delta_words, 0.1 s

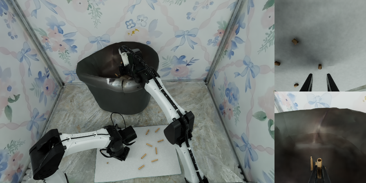R -99 529 653, -49 40 77, 85 2 53, 6. L -127 841 282, 0 100 1, 92 0 -40, 25. Camera 876, -3 75 66, 100 4 0

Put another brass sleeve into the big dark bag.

R left 3 down 12 away 10 tipright 1 close 6 L tipaway 0 open 1
